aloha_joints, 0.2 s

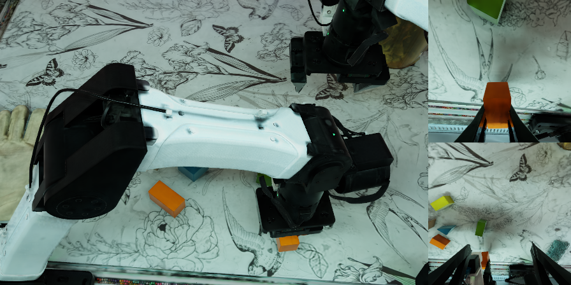R joints 31 98 93 -77 5 28, 301 -141 186, 17 0 -99, 4 -100 0, 89. L joints -75 123 98 -64 0 -84, 111 -91 55, 0 -1 -100, 17 -99 1, 30. Camera -158 12 701, 55 3 -83, 6 -100 1
[-1.301, 2.149, 1.702, -1.122, 0.008, -1.464, 0.31, 0.546, 1.716, 1.628, -1.336, 0.093, 0.494, 0.94]

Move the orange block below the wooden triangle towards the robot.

[-1.291, 2.163, 1.737, -1.155, 0.006, -1.548, 0.00, 0.546, 1.716, 1.628, -1.336, 0.093, 0.494, 0.93]
